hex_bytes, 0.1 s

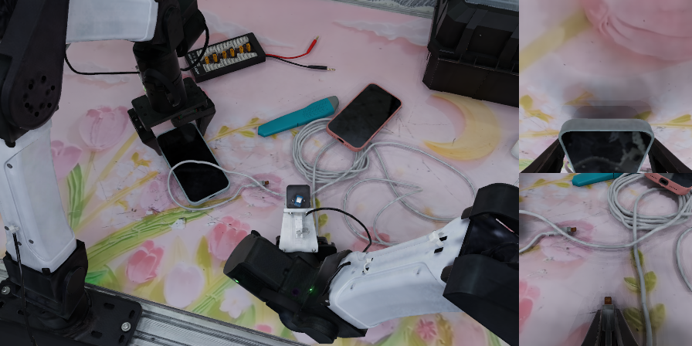R 47 705 313, 1 65 76, 100 -2 0, 9. L -141 686 491, 5 99 -10, 87 1 49, 74. Camera 720, -1 85 52, 100 1 0

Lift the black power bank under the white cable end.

7F58047FC800800800980800800800800800800A34
